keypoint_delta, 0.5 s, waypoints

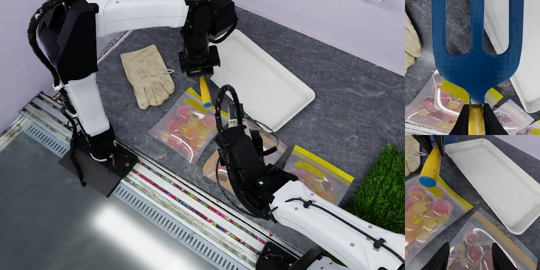R 95 604 290, 1 58 81, 99 -14 9, 52. L 6 602 460, 11 99 -1, 98 -11 15, 17. Camera 712, 1 90 43, 100 -1 0

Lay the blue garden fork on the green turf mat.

R484493526491498495481500504 L527492493488502504517499508
